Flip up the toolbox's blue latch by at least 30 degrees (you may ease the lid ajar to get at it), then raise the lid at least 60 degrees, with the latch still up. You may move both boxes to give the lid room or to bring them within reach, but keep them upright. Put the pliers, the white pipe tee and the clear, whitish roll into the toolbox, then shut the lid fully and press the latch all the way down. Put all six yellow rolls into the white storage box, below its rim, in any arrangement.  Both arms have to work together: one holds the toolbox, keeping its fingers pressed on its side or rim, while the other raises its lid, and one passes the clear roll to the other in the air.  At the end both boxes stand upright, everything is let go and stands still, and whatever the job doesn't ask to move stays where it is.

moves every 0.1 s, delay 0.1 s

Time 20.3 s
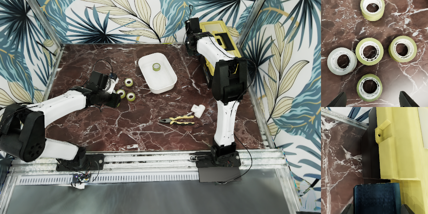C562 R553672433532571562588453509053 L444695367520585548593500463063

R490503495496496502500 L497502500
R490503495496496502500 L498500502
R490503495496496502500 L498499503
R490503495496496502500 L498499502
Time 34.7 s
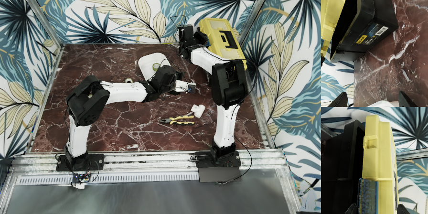C562 R555659434556534575545411507045 L532678383565545561494583445061

L534490505524498494500
L535489505523498493500
L540491503522497494500
L538488503521496494500
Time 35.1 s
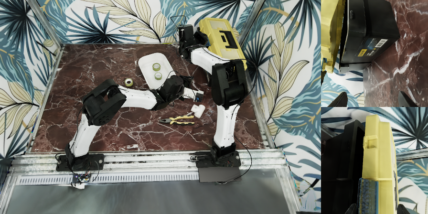C562 R555659434556534575545411507045 L542683382567534566492592461061

L536485505520495493500
L527485505517495494500
L521487508515494495500
L517487510513493495500
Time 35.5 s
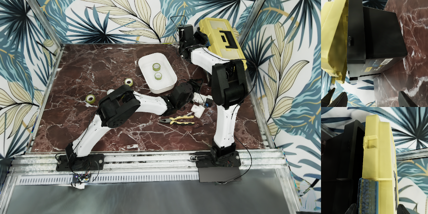C562 R555659434556534575545411507045 L554684382567522571492597477061

L515487511512493495500
L512489508510494496500
L509491506508495496500
L508491505507495496500
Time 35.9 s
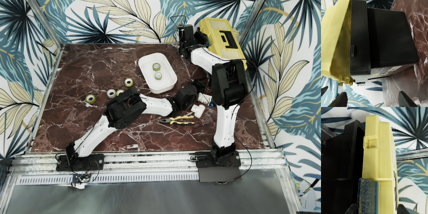C562 R555659434556534575545411507045 L559684384565515574493599486061

L508492505507495496500
L509493505507495496500
L508493504506495496500
L505494503504496496500
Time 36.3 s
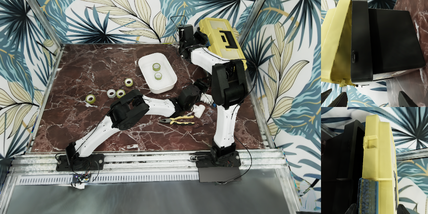C562 R555659434556534575545411507045 L562684385564511576493599492061

L501493502503497496500
L500492502503497495500
L500492502502497495500
L500492502502497495500
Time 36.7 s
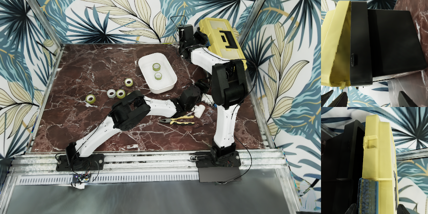C562 R555659434556534575545411507045 L563684386563510577492600493061

L500494502501498496500
L500496501501499497500
L500498500
hold
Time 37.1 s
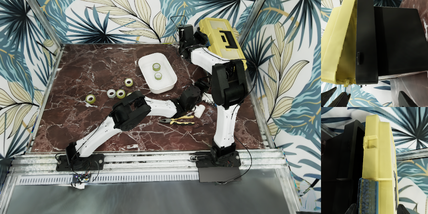C562 R555659434556534575545411507045 L563682386562506578496600495061

hold
hold
hold
L505499504
L508497508499499500500
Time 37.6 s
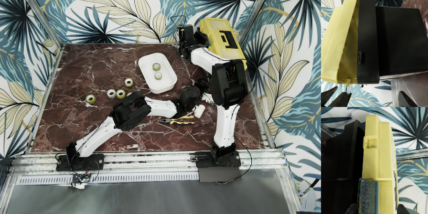C562 R555659434556534575545411507045 L563682386562505579497600496061

L508497509
L506503509498499503500
L504509509498499504500
L504512510498500505500
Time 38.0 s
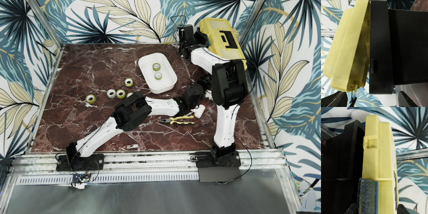C562 R555659434556534575545411507045 L566678388561502579500600497061

L502513508497500505500
L502511507497500504500
L503507507498500504500
L504505508498500503500
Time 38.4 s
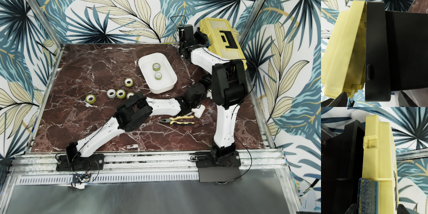C562 R555659434556534575545411507045 L568679389561503579499600496061

L502506507498500503500
L499508506498500504500
L498508505498500503500
L498507505498500503500
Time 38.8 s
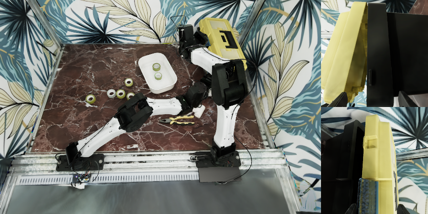C562 R556659434556534575545411507045 L569678390561504579499600496061

L498507505498500503500
L497507505498500503500
L497506504
L498505503
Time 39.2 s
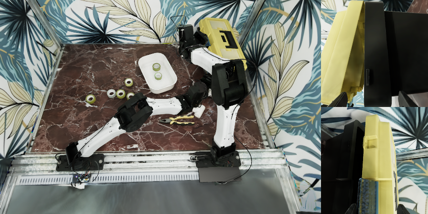C562 R555659434556534575545411507045 L569679391561505579497600495061

L500503501
hold
L501500498
L501499498
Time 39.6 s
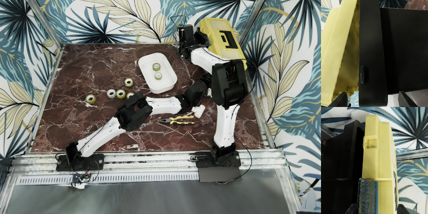C562 R555659434556534575545411507045 L569680392561507579496600494061

hold
hold
L500499499501500499460
L500499500501500499460
L500499500501500500477
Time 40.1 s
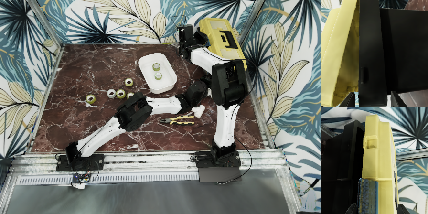C562 R556659434556534575545411507045 L569680391561507579496600494038

L500499500501500499488
L500499500501500499488
L500499500501500499488
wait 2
R508488503501501502500
R517476506502501504500 L500500500
R524464508503501506500 L500500500
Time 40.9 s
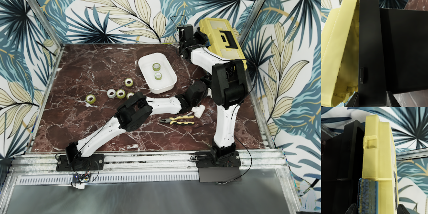C562 R556659434556535575545411507045 L569681391561507579496600494032

R523465507503501506500
R526460504503499506500
R526459502503497506500
R529456502502496506500
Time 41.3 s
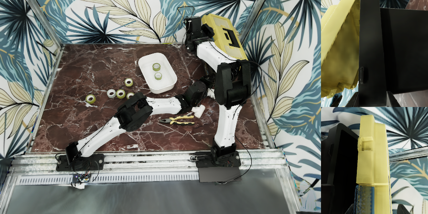C562 R562651437554536576550414505045 L569681392561506579496600495032

R524463501502497504500
R525465500501496505500
R526469500500494507500
R530468501500493509500
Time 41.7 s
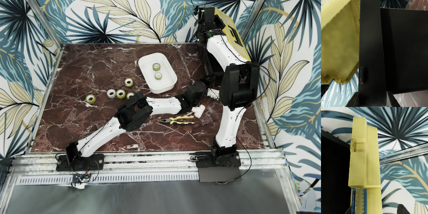C562 R570641438551537578556417503045 L569681392561506579496600495032

R525472500500494507500
R526475499500494509500
R525479500499492512500
R531477501500492515500
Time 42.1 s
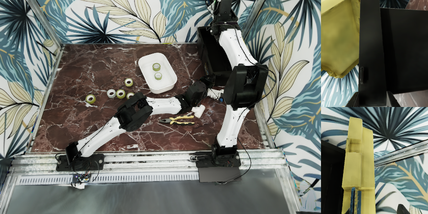C562 R580633440545539580562422504045 L569681392561506579496600495032

R524482501501494513500
R522490504500493513500
R519502506498492514500
R518506508498491514500
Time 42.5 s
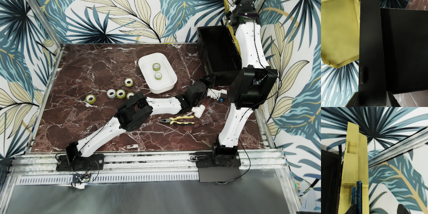C562 R592623439539541583571429502045 L569680392561506579497600495032

R520507507498493513500
R512509507497493511500
R507511507497493509500
R504513506497494508500
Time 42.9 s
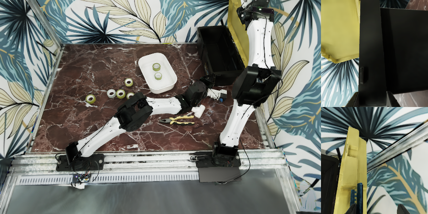C562 R600621440532543584577436503045 L569680392561506579497600495032

R504514506497495508500
R506513506497496507500
R504514506497496506500
R503514505497496505500
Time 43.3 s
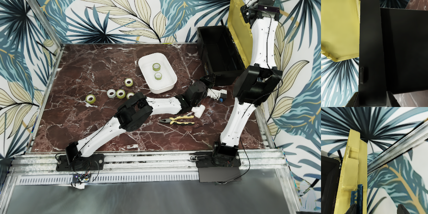C562 R603620441528544585580440504045 L569680392561506579497600495032

R503514505497496505500
R502514505496496505500 L500499500
R501514505496497504500 L500497500
R499514504496497503500 L499497500499500501540
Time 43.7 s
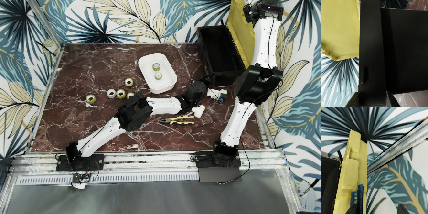C562 R604620441526544586581442505045 L569680392561506579497600495032

R497515504496497503500 L499497500499500501540
R497515504496497503500 L500497500499500501540
R497515504497497503500 L500496500500500500520
R497515503496497503500 L500496500500500500512
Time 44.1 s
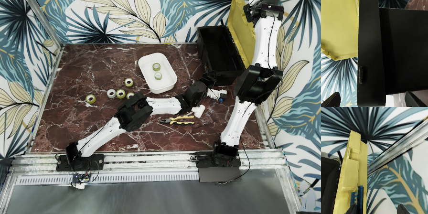C562 R605620442525545586582443506045 L569681391561506579496600495082

R498513502497498502500 L500496500
R498511501497499502500 L500496500
R499505500 L500496500
R500502500 L500496500
